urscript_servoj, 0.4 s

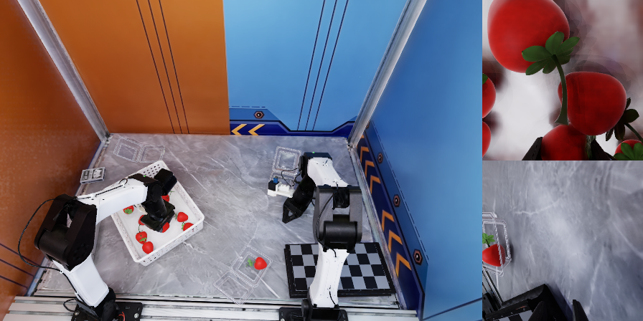R joints 0 115 87 -81 -23 -59, 300 -243 79, -31 38 -87, 74 -47 -47, 22. L joints -22 103 66 -55 0 -83, 280 193 36, -3 2 -100, 87 -50 -3, 36. Camera -141 -108 920, 64 3 -77, 3 -100 -1
servoj([0.0037, 2.0133, 1.5110, -1.4210, -0.3978, -1.0307]) # right
rq_move(194) # right
servoj([-0.3801, 1.7928, 1.1519, -0.9667, -0.0085, -1.4440]) # left
rq_move(156) # left

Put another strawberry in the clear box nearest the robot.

servoj([-0.4332, 1.7022, 1.4523, -1.3356, -0.0203, -1.3545]) # left
rq_move(186) # left
